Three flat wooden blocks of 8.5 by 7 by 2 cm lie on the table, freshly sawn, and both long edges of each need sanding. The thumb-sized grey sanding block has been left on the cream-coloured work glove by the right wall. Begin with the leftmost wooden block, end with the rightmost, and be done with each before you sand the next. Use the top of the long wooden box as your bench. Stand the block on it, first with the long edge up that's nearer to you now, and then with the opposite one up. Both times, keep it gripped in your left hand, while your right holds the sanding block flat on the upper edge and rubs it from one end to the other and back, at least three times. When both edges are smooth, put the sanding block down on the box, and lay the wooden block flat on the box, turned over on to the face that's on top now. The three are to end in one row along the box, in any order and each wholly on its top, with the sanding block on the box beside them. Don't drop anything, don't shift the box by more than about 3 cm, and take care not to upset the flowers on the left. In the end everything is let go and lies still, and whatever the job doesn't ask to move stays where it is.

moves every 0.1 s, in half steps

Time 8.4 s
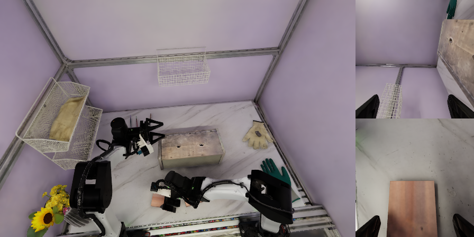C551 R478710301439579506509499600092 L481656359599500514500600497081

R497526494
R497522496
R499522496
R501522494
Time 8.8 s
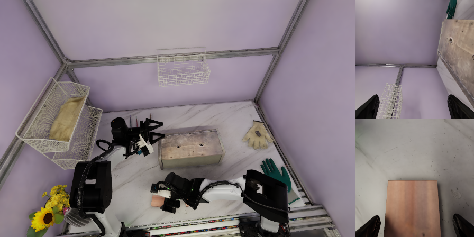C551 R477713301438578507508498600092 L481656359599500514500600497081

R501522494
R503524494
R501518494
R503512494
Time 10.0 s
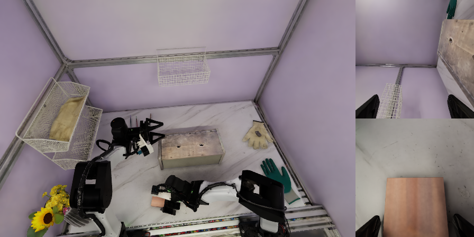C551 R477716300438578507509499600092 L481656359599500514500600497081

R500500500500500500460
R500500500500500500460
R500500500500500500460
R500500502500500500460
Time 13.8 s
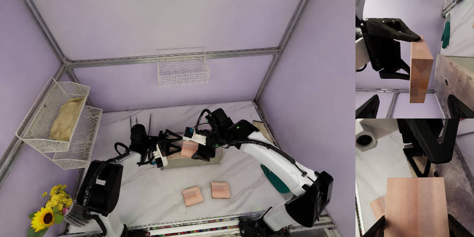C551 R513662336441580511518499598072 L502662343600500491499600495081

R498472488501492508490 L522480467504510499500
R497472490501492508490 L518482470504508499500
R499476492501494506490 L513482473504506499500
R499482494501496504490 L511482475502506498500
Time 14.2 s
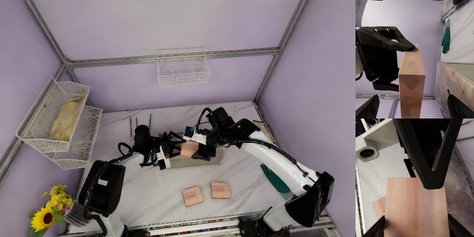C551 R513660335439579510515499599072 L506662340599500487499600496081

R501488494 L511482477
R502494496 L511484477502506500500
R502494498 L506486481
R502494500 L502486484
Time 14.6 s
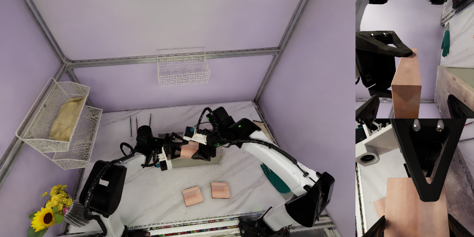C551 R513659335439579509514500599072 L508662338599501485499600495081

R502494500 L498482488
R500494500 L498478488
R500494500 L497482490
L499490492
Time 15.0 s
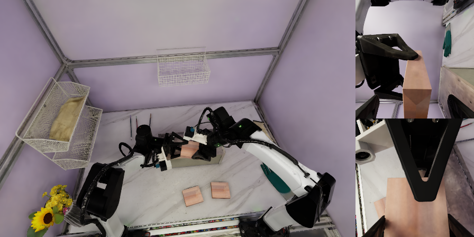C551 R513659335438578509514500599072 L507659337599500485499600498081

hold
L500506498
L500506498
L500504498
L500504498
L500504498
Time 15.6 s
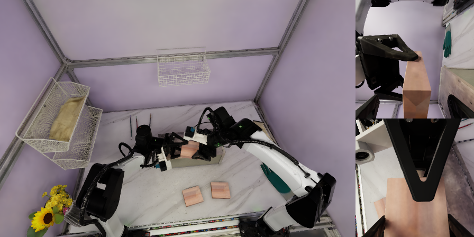C551 R513658335438578509514499599072 L507659337599500484499600497081

hold
hold
hold
hold
L500500502500500500460
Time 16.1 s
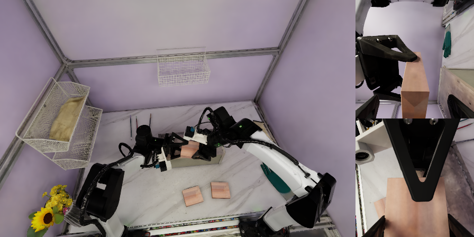C551 R513658335438578509514499599072 L507659337599501484499600497071

L500500502500500500460
L500500502500500500460
L500500502500500500460
L500500502500500500468
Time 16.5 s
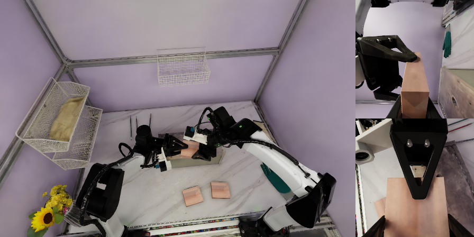C551 R513658335438578509514500599072 L507659337599501484499600497021

L500500502500500500480
L500500502500500500480
L500500502500500500480
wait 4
R500500502500500500517
R500500502500500500517
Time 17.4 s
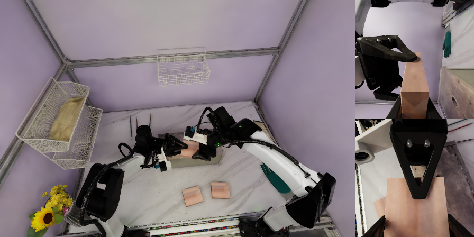C551 R513658335438578510514499599080 L507659337599501484499600497020

R500500502500500500515
R502504498
R502508496
R503508494
R513504494 L491502509490496501490
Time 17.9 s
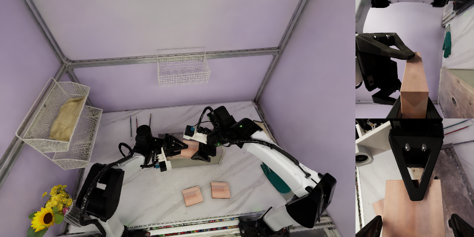C551 R513658335438578511514498599087 L507659336599501484499600497020

R525502491496502499500 L482504514479494503490
R548494488496504501500 L469504520467490504490
R565488482496506501500 L458506527459488505490
R566468476496510503500 L454508528455486504490
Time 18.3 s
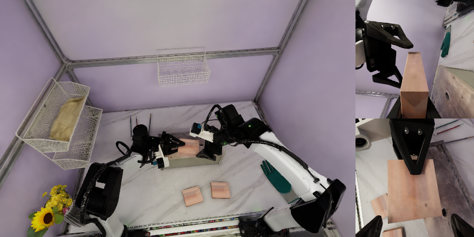C551 R519654337437576516520496598087 L503659340599500488498598482020

R556452475493512505500 L457512525453488504490
R536460474491508505500 L470512514461492503490
R545478498493516507500 L472512511463492503490
R559498515493524511500 L470512512463492503490
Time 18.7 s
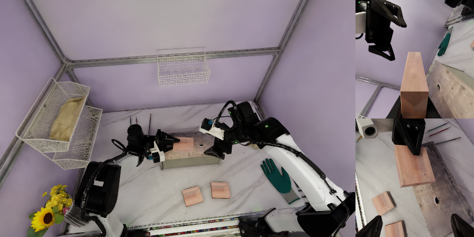C551 R527647337437574522528495596087 L498660344600500493497593463020

R565510524493526511500 L468512512465490504490
R561528528493524511500 L468512514464490501490
R552536533497520512500 L470512512464492501490
R556546535496520514500 L470510512464492501490
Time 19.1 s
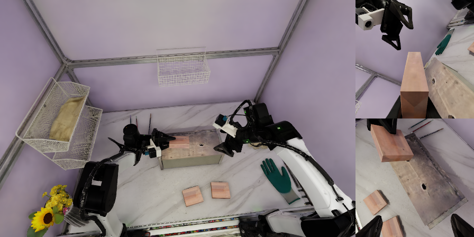C551 R539650342439572531543497590087 L493661346600500498499585448020

R539534527498512512500 L477510509474494501490
R539530529502510512500 L477510509474494501490
R540530531504510513500 L476510511470494500490
R552540537504514513500 L472512515468492500490
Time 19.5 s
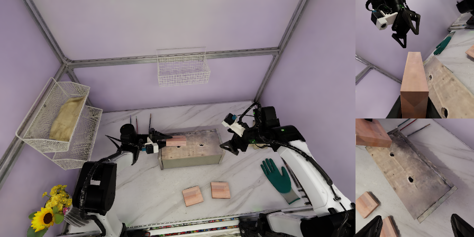C551 R549656348440570538553499585087 L490661348600500501500577436020

R539532529505510511500 L476510513474492501490
R537530529507508509500 L476508513474492499490
R542532532509508509500 L476508513474494499490
R556540537509512511500 L472508517470492498490
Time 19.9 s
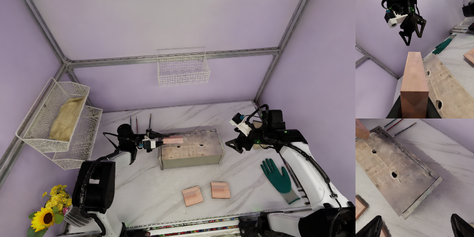C551 R557661353442567545561499579087 L486663351600501504503567425020

R543534530507510509500 L476506513478494499490
R538532531507508509500 L478502511478494499490
R542536536507510509500 L481502510476494499490
R553548541507514511500 L478504513472494498490
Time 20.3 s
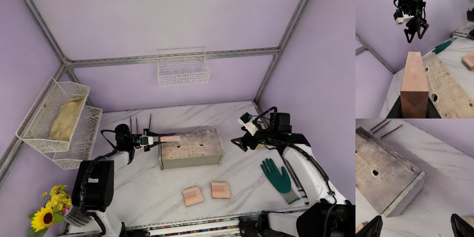C551 R566665358445563554568497573087 L483664352600501507505556417020

R542548534503510508500 L480504512478494497490
R540548535503510510500 L485506510476496497490
R544544538505510511500 L489510509476498497490
R559552544504516513500 L489510505474498497490
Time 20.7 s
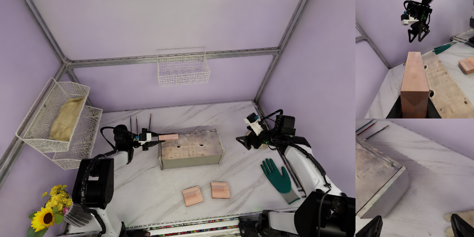C551 R575670364448560561574496567087 L481666354600501509508543410020

R544548534501512510500 L490506503482498498490
R542546534503512510500 L492508503482498498490
R544546536505512511500 L494512501478498499490
R557554542504518513500 L496518499474498499490
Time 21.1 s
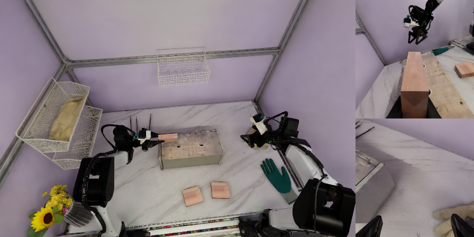C551 R584675370453557567580496560087 L481667354600501509508532405020

R544550532500514512500 L496516499478498499490
R544548532503514510500 L496518499476498497490
R548544534505514511500 L496522499474498497490
R559554540507518511500 L496526499470498496490
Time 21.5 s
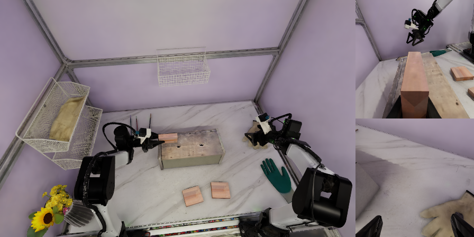C551 R593680376458554573585496552087 L481670355600501509508518402020

R545552530503514510500 L497520496478498497490
R545550530503514510500 L495516495478498497490
R548546534505516509500 L497518496478498497490
R563554540507520509500 L497522496472498498490
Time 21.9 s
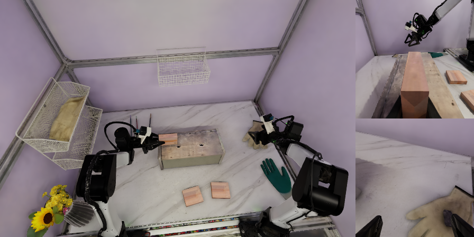C551 R601686381464551578590497544087 L481672355600501509509504400020

R549548530505516509500 L497522496478498499490
R550548533505516507500 L497514496486498498490
R548546532507516507500 L495510495494498499490
R552550533505518507500 L495508495
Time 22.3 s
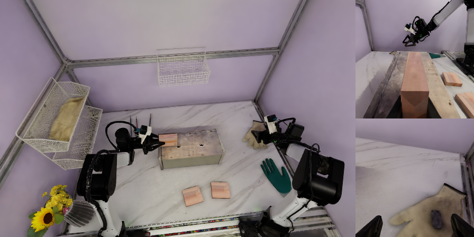C551 R609692386468548582593499537087 L481673354600501509509496400020

R549544528503516504500 L497506496
R537538523506514503500 L497506496
R530532520506512501500 L497504496
R524534517506510501500 L496502498
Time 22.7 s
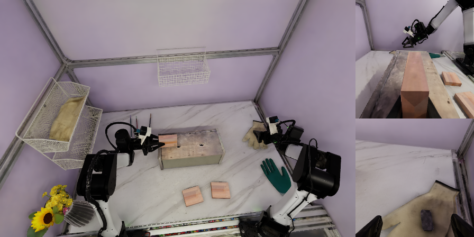C551 R614697389473546585595499531087 L480674354600501509509495401020

R521536511502510502500
R517538506501508504500
R516538504499508504500
R514540502498508504500
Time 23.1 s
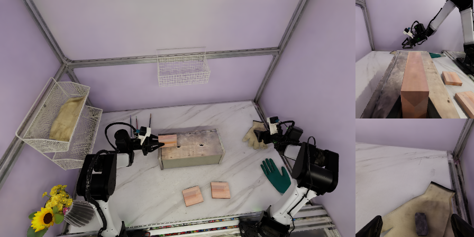C551 R616699391475544587596498529087 L480674354600501509509496401020

R512544500498508504500
R510542497498506504500
R509540495496506503500
R505536493496504503500
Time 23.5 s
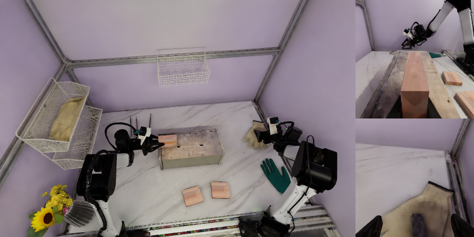C551 R617700392477542587596497527087 L480674354600501509509497400020

R503532490494504503500
R503534490493504505500
R501536490493504505500
R501532490493502505500
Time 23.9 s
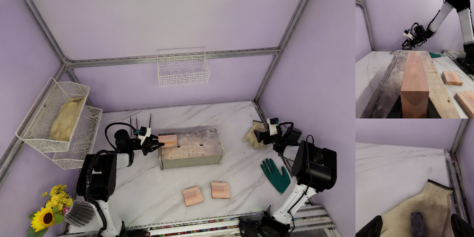C551 R617703392477543587597498526087 L480674354600501509509497400020

R501522492
R500506498
hold
hold
hold
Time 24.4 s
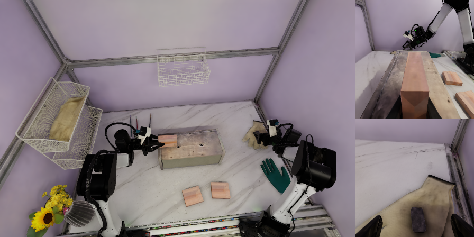C551 R618704391477544587597500525087 L480674354600501509509497400020

R499506506500496500463
R499512510500490500463
R498520516500486500479
R499518520502482498500
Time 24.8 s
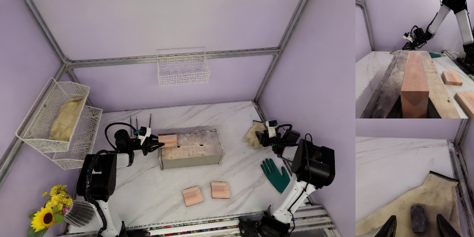C551 R618708392475546585596501527051 L480674354600501509509497400020

R497512522504480497500
R496504516504484497500
R493506509502486498500
R493506505502490498500
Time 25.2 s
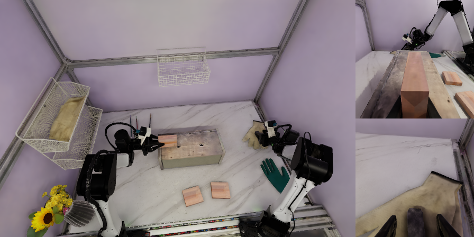C551 R618711394471545585595501532051 L480674354600501509509497400020

R495508505502492498500
R497510506502492498500
R499508508504492499500
R499502508506492497500
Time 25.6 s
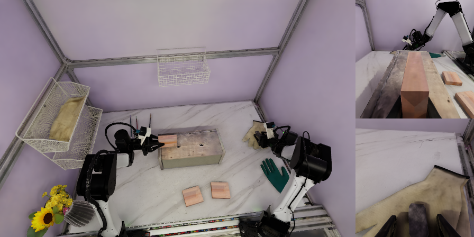C551 R617714393470546583594502533051 L480674354600501509509497401021

R501494510506494497500
R501492508506494497500
R499490508504494497500
R499490508504494499500
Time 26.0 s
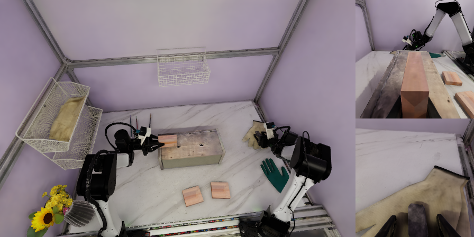C551 R617715393470546584594501533051 L480674354600501509509497401021

R499490508504494499500
R499490508504494499500
R499492506504496499500
R500496502
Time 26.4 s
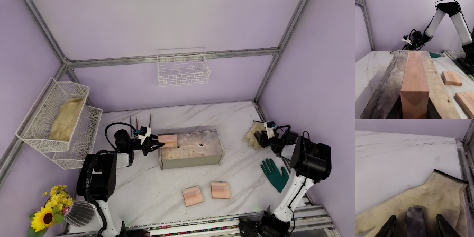C551 R617713394469544584594500535051 L480674354600501509509497401021

hold
hold
hold
R500500502500500500460
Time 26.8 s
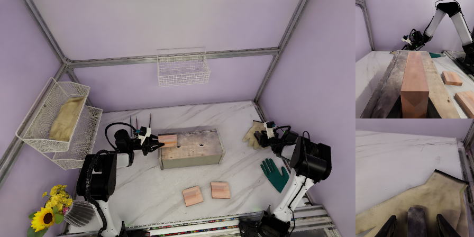C551 R617713394468544584594500535042 L480674354600501509509497401021

R500500502500500500460
R500500502500500500468
R500502500498500500479
R500500500500500500479
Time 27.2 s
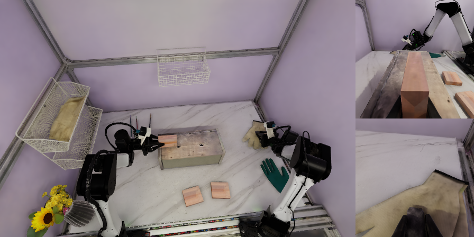C551 R617713394468544584594500535022 L480674354600501509509496401021

R500500500500500500479
R500490498 L500504500
R501478496 L500510500
R501456490 L500514500
R504432486 L500516502
R489408478 L500518502
R473392476 L502520502
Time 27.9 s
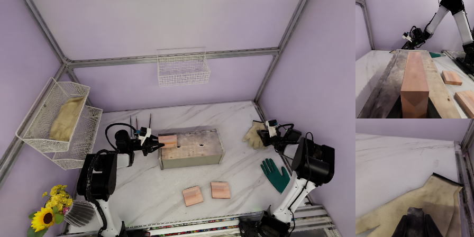C551 R618706393469544584594500535022 L480675354600501509509496401021

R467412476 L500516502
R449438469 L500512502
R434458463494500503490 L500510502
R420460460492502503490 L500510502
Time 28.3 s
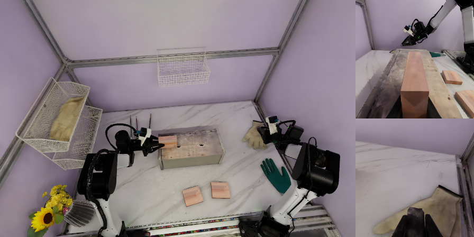C551 R611696389467543584593498537022 L480676354600501509509496401021

R445460471496504501490 L500510502
R449456473498508502490 L500510502
R447462471496508501490 L500510500
R432462461494510503490 L500510500
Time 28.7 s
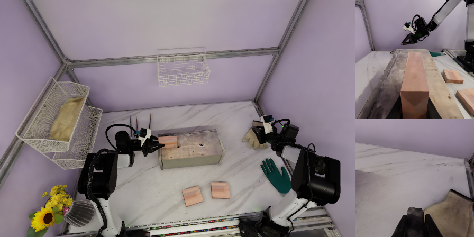C551 R601690386466544583592499538022 L480676353600501509509499400020

R447466473498508502490 L502508500
R449464471498508502490 L500508502
R447468471498510502490 L500508502
R436464464496510501490 L500508502
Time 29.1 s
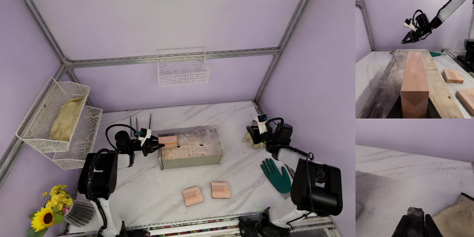C551 R591685383466544583592499539022 L480676353600501509509499400020

R449466471498508502490 L500508500
R455464472498510502490 L500508500
R454470468496512501490 L500508502
R438468462496512501490 L500508500
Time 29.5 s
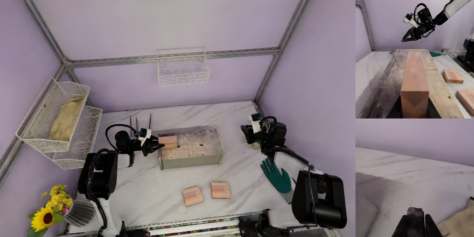C551 R581679380466544583592498539022 L480676353600501509509499400020

R452472468498508502490 L500508500
R459472471498512502490 L500506500
R460476469496514501490 L500506500
R442470462496512501490 L500506500
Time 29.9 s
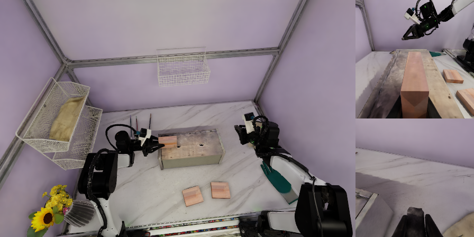C551 R570674376465544583592498540022 L480676353600501509509499400020

R456472468498510502490 L500506500
R463472471498512502490 L500506500
R461470473498514502490 L500506500
R445458469500514502490 L500506500
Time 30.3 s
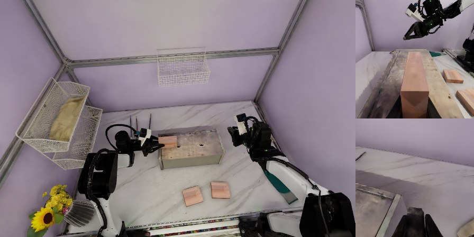C551 R560672371465546581591499541022 L480676353600501509509499400020

R461454477504512502490 L500506500
R466444482506514503490 L500506500
R466440482506516503490 L500506500
R449436475506514503490 L500506500
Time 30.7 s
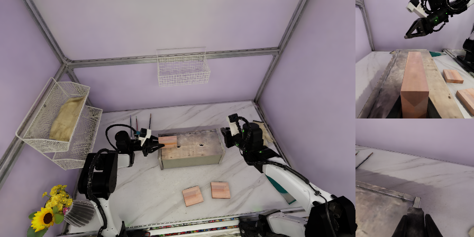C551 R550668368465547581591498541022 L480676353600501509509499400020

R462442479506512503490 L500506500
R470442482506516503490 L500506500
R468444480506516503490 L500506500
R451438474506514503490 L500506500
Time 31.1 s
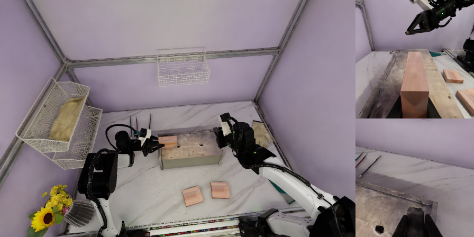C551 R540662364465547581591498541022 L480676353600501509509499400020

R466448482506512503490 L500506500
R470450484504516502490 L500506500
R468456484502516502490 L500506500
R450452478502516502490 L500506500
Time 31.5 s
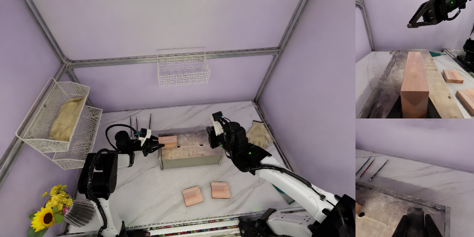C551 R530655361464546581591497541022 L480676353600501509509499400020

R466462484502514502490 L500506500
R470462484502516502490 L500506500
R468462484502516502490 L500506500
R452454480502514502490 L500506500
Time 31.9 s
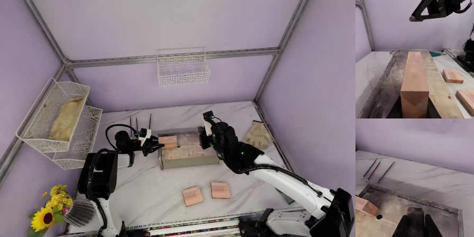C551 R521651357465546581591497541022 L480676353600501509509499400020

R466460484504512502490 L500506500
R470460484504516502490 L500506500
R468462482502516502490 L500506500
R450452480502516502490 L500506500
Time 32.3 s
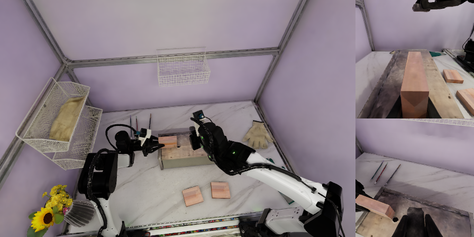C551 R511646354465546582591497541022 L480676353600501509509499400020

R468460484504514502490 L500506500
R470464484504514502490 L500506500
R468470480502514500490 L500506500
R448464477502514502490 L500506500
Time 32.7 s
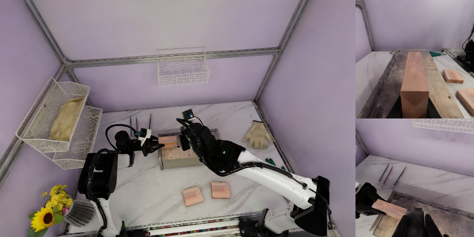C551 R501641350465546582591497541022 L480676353600501509509499400020

R462470479502512502490 L500506500
R480506485502514502490 L500506500
R495534491502516500490 L500506500
R491546495504514501490 L500506500
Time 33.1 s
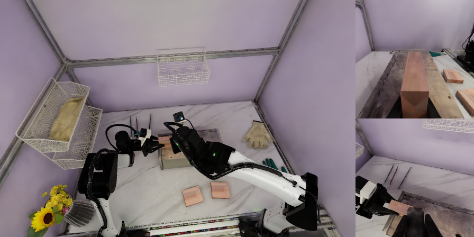C551 R494642347466546582591497540022 L480676353600501509509499400020

R493540495504512501490 L500506500
R498532500505510505490 L500506500
R507520505507512507490 L500506500
R509518505507512509490 L500506500
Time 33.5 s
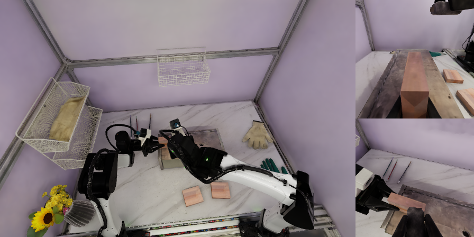C551 R492650346467548581591495540022 L480676353600501509509499400020

R509512505507510509490 L500506500
R510506503507510509490 L500506500
R510502503507510509490 L500506500
R510502503507510509490 L500506500
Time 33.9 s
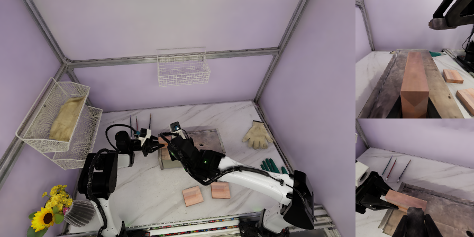C551 R492654347467548581592495540022 L480676353600501509509499400020

R510502503507510509490 L500506500
R512504503507510507490 L500506500
R512498503507510507490 L500506502
R512492503507510507490 L500506500
